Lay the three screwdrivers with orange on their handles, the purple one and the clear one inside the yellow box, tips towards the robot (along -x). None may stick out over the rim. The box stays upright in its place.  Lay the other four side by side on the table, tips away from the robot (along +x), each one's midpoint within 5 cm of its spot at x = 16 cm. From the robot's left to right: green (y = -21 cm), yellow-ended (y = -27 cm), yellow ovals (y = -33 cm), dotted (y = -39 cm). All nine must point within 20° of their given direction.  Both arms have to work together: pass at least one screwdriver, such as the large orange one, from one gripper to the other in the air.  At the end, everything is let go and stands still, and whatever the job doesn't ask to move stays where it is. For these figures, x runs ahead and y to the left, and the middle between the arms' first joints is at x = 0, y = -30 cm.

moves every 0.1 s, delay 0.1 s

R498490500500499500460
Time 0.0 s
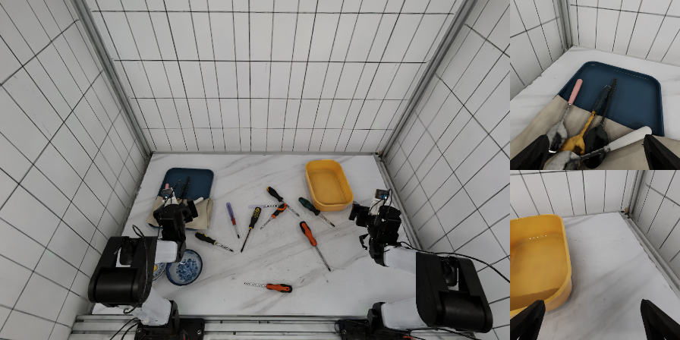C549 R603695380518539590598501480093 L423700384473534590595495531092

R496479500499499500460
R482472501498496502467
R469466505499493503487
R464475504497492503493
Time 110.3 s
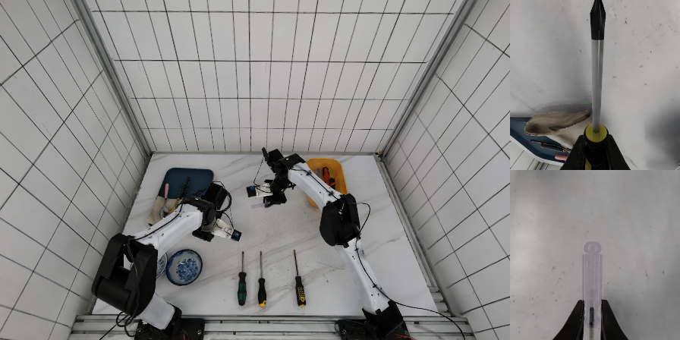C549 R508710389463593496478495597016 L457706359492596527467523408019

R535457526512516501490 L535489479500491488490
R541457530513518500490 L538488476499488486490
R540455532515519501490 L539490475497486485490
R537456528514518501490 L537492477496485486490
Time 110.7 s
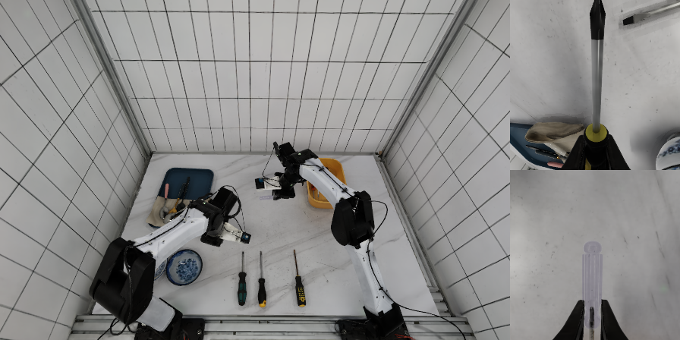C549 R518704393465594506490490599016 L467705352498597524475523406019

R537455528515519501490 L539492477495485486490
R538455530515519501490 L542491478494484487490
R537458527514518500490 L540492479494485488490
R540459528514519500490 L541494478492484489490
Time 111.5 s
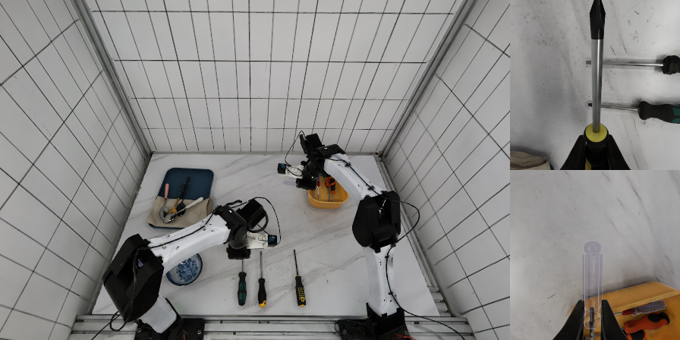C549 R541696402478594527522478595016 L489704338510599512504511401019

R539462526515519501490 L537496477490484493490
R542463526516520501490 L538496476489483494490
R544464527516521500490 L539496475488482495490
R538464525516518500490 L535497478490484496490
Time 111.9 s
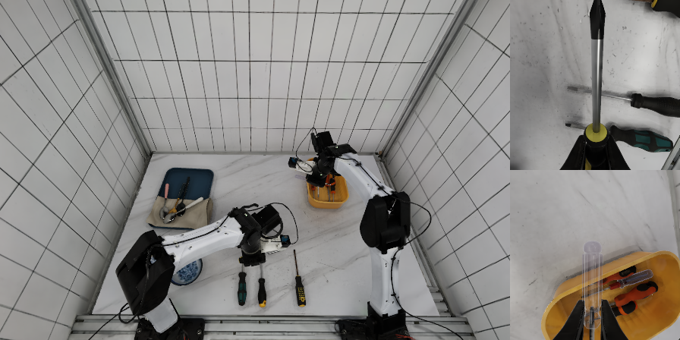C549 R553694406486593535537472589016 L500704331513599504520501402019

R540468527517519500490 L536498476489483497490
R539472526517518500490 L534499477489482498490
R537473525517517500490 L533499478490484499490
R528477524516513501490 L527502481491486499490
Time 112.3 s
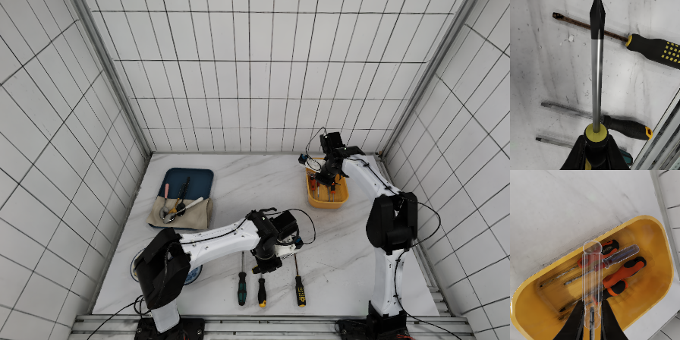C549 R564695410495591541549466580016 L511705324514599496534492407019

R518479520515510501490 L520504485493489499490
R511480518514507502490 L515505488494491499490
R508478518514505502490 L514504490495493499490
R507475518514504502490 L515503491497495498490
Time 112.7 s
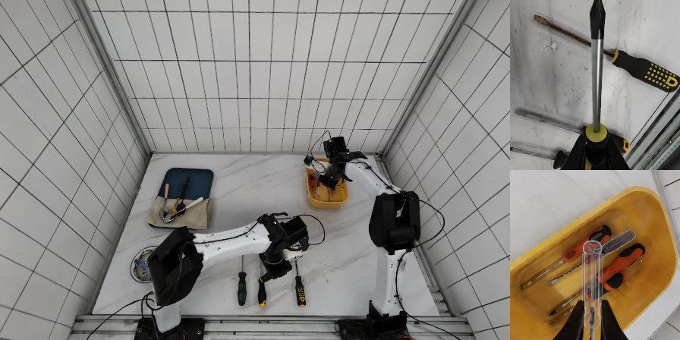C549 R569700411500590543555464575016 L516707320514599491545486412019

R507474518513504502490 L515501493498496498490
R507473517513504502490 L514501493498497498490
R507474517513504502490 L514501494498497498490
R506476516512503502490 L513501494498498498490
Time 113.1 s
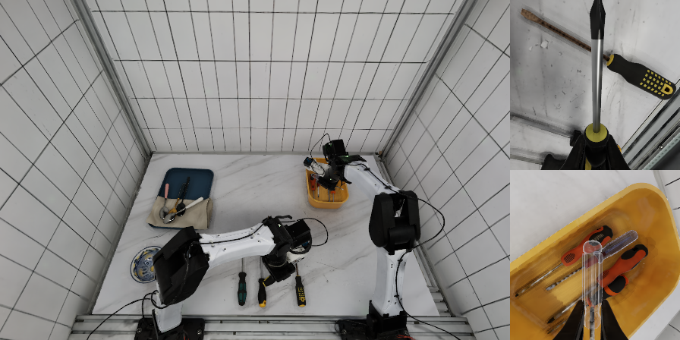C549 R569703412500589545556463574016 L518709318513599489550484415019

R506473516512503501490 L512500495498498497490
R506470517512518510490 L511499496497483499490
R506469516511533519490 L509498497495466501490
R506469515510550530490 L509498498493447504490
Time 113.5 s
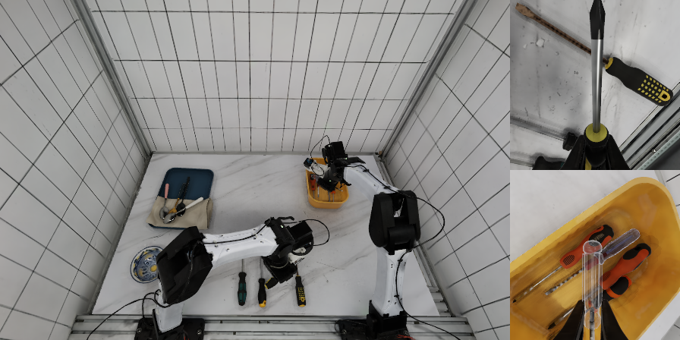C549 R570704412500589545562464570016 L519709317513598488558483420019

R506469515510561537490 L508498498491434506490
R505469515510563538490 L508498498490432506490
R505469515510562537490 L508498498491434506490
R506469515510545527490 L507498498494453504490
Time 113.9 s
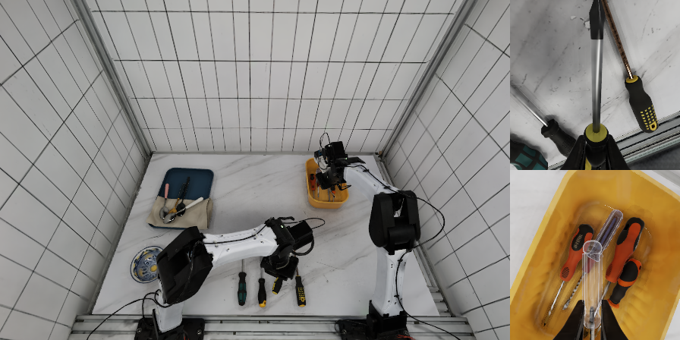C549 R570704412500589545595486527016 L519709317513599489593484467019

R506469515510529517490 L507498498496472501490
R506469515511516509490 L507498498498486500490
R506469515511509505490 L507498498499494499490
R506469515511506503490 L506498498
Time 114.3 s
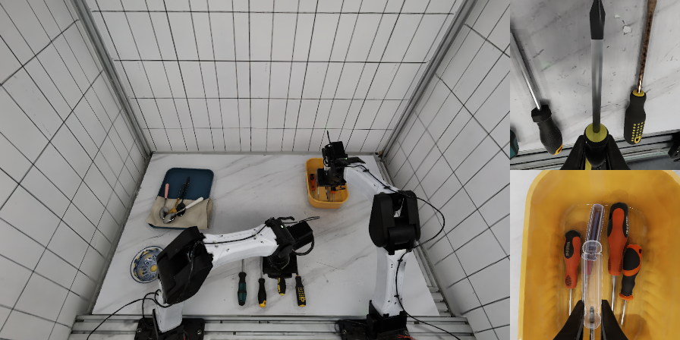C549 R570704413500589545600500499016 L520709317513599489599487498019

R505469514511504503490 L505498498
R505471513510503502490 L504498498
R504476511508502501490 L503499499
R502486507505501500490 L502499500
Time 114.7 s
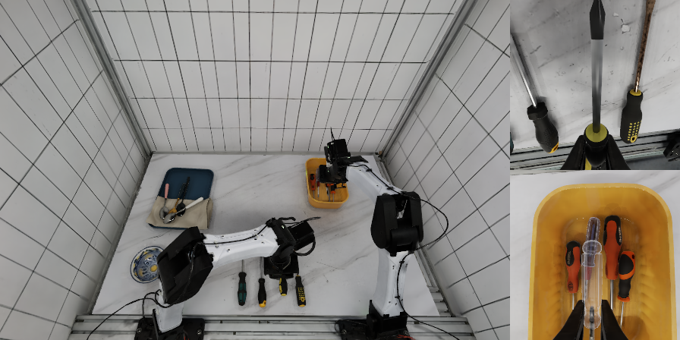C549 R571699415500586551600503495016 L521709316514598489599486500019

R500495504
R500499502
hold
hold
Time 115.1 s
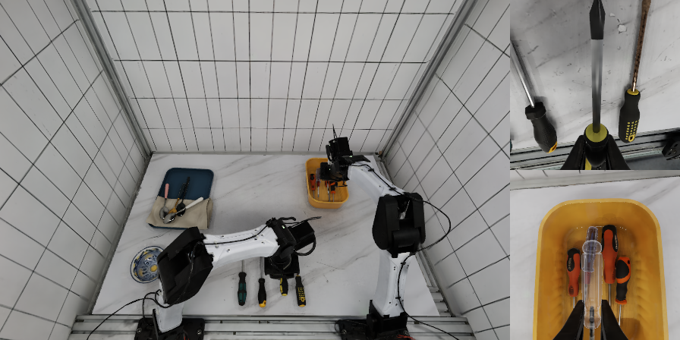C549 R572696416500584553600504494016 L521709316514598489599486500019

hold
hold
hold
R500502500
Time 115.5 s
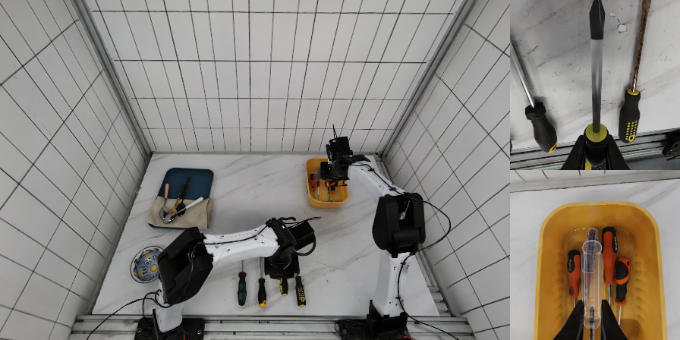C549 R572696416500584554600504494016 L521709316514598489599486500019

R500517499496499499490 L499506500500500501490
R500531499493499499490 L498511499499500503490
R500544497490499499490 L497515499498500504490
R500557495487499498490 L496517498498500505490
R501561492486499498490 L496516498498500505490
R501557491487499498490 L496515498498500505490
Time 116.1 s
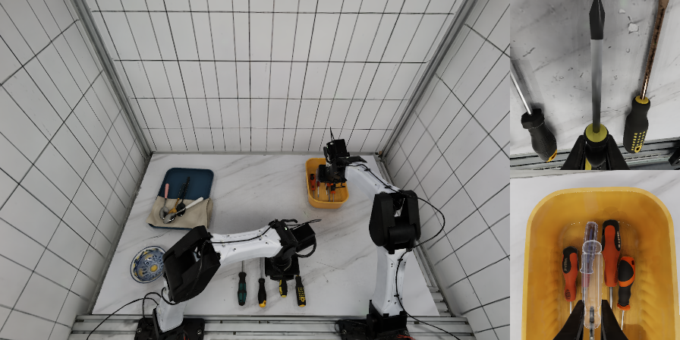C549 R572704416501587549600502494016 L521713316510599487599489500019

R501549491489500498490 L495515498498500505490
R501544491490500498490 L495514498498500505490
R501535492492500499490 L496512498498500504490
R501527493493500499490 L496511498498500504490
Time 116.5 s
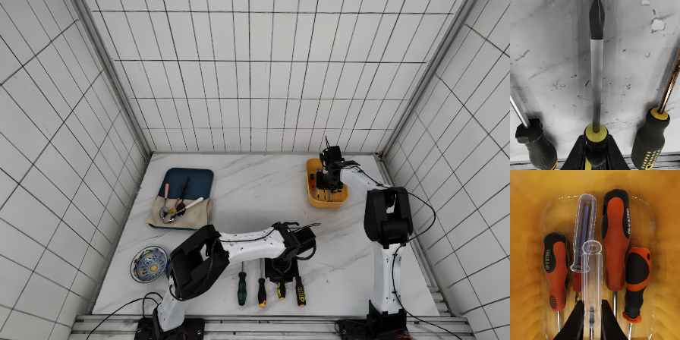C549 R572714415502591542600501493016 L520718316506599484600494500019

R501520494495500500490 L496510498498500503490
R500518495495500500490 L496509498498500503490
R500518494495499500490 L496506499
R500518494495499500490 L496504499
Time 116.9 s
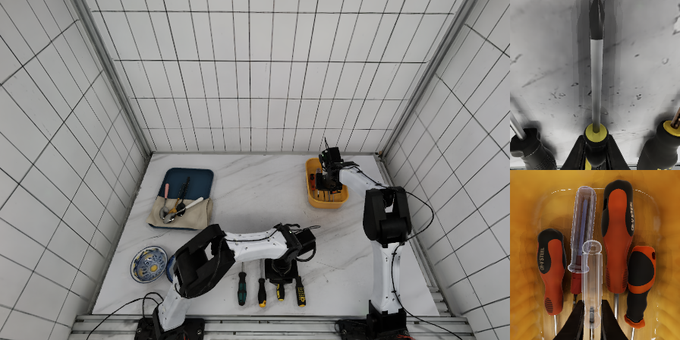C549 R572716415502591541600500493016 L519721315503598483600497500019

R501517493495500500490 L497502499
R500513494496500500490 L497501499
R500507495497499500514 L497501499500500501515
R500503496498499500508 L497501499500500501515
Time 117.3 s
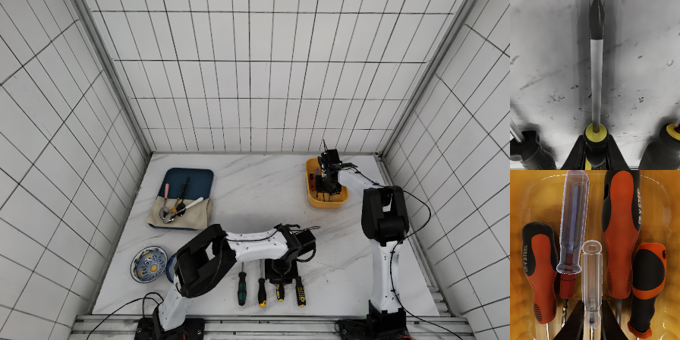C549 R572719414503592539600500493016 L519722315502598483600498500019

R500502496499499500506 L497501499500500501514
R500502497 L497501499
R500502497 L497501499
R500502497 L497501499
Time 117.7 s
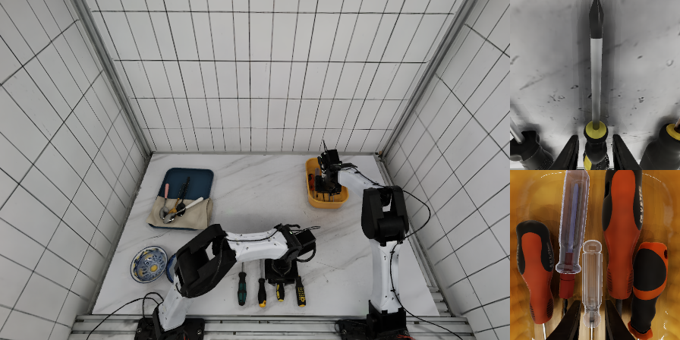C549 R572720414503592539600499494023 L519722315502598483600498500033

R500502497 L497501499
R500486500502500500500 L499493500500500499500
R500471502505500501500 L500486500501500497500
R500459504508500501500 L501481501502500495500
R504442496511501502500 L504462503505500490500
R507428489513502502500 L507445504508500485500
R519437487511504502500 L507438505509500483527
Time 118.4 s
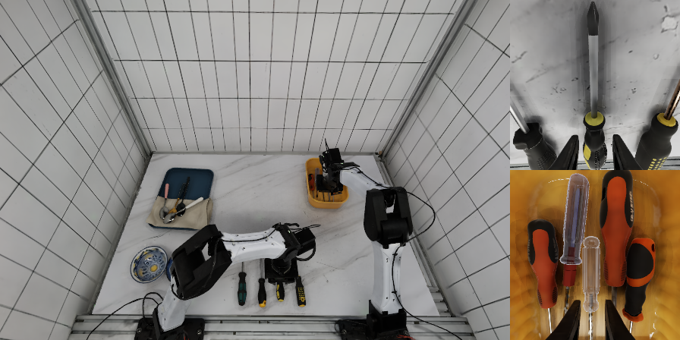C549 R573714412503591540600500494023 L520717316507599485600493500033

R528452492509506501500 L505440503509500483527
R524475496505506501500 L502461501506500490514
R520504498499505500500 L500474500504500493500
R514519501496504500500 L500479499503500494500
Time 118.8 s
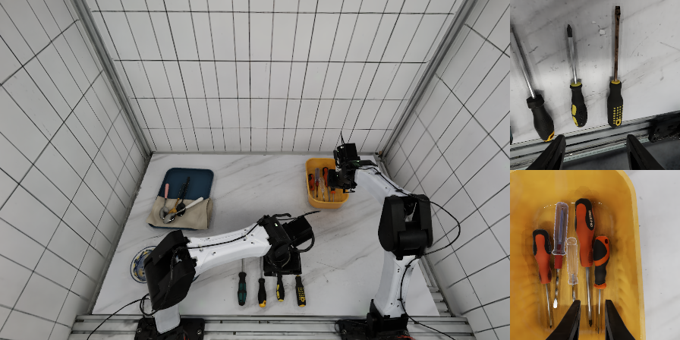C549 R581702409504589546599501488023 L522700317523597493597477499059

R511523503495503500500 L500478500503500494500
R511521502496503500500 L501475500504500493500
R512510503498503500500 L501477500504500493500
R512500502501503500500 L501483500503500495500
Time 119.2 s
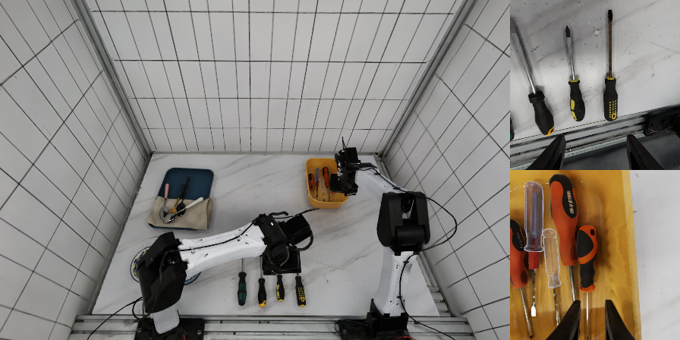C549 R585710408506591540599500485023 L522696317527596495596473498059

R511500500500503500500 L501488500502500496500
R509503499 L501491500
R509506497499503500500 L501492500
R509505497 L501492500
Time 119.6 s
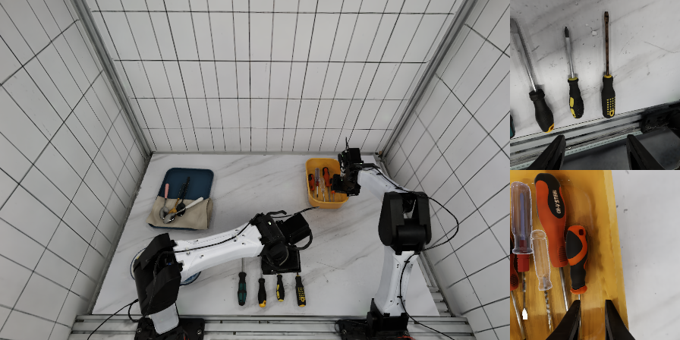C549 R587711407506592540599501483023 L522695317528596496596472498059

R507502499 L501492500
R502486502503502499500 L501493500
R498471504507502499500 L501494500
R497468504507502499500 L501498500
